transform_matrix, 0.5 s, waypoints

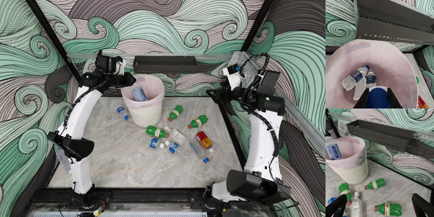R 392 -308 418, 77 53 -35, 57 -82 0, 94. L 511 106 369, 73 -40 -55, -20 -90 39, 29. Camera -59 -63 801, 65 0 -76, 0 -100 0
right matrix: 0.288 0.569 0.770 0.392 0.197 -0.822 0.534 -0.308 0.937 -0.002 -0.349 0.418; gripper: 0.094
left matrix: 0.651 -0.202 0.732 0.511 0.172 -0.900 -0.402 0.106 0.740 0.387 -0.550 0.369; gripper: 0.029

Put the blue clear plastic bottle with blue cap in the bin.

right matrix: 0.289 0.569 0.770 0.392 0.196 -0.822 0.534 -0.308 0.937 -0.003 -0.349 0.418
left matrix: 0.637 -0.329 0.697 0.561 -0.154 -0.940 -0.303 0.068 0.756 0.086 -0.649 0.267; gripper: 0.025
